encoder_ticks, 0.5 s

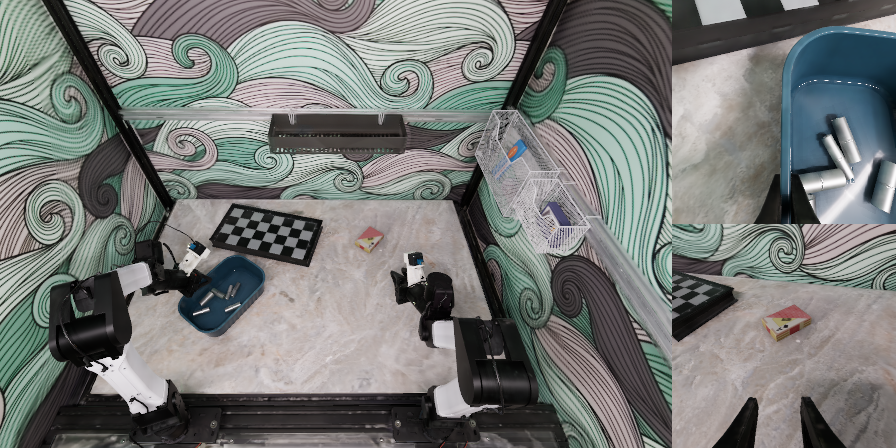R joints -2 86 19 45 -21 -3, 366 -254 108, 88 33 -35, 32 -94 -9, 33. L joints 18 103 56 -22 35 44, 375 324 54, 45 -46 -76, -58 -80 15, 5. Camera -131 -64 909, 65 -1 -76, 0 -100 1
2031,3024,2261,2557,1811,2014,33,2255,3224,2680,1797,2451,2547,5

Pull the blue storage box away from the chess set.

2112,2859,2346,2168,1869,1952,31,2122,3151,2579,1895,2404,2401,2
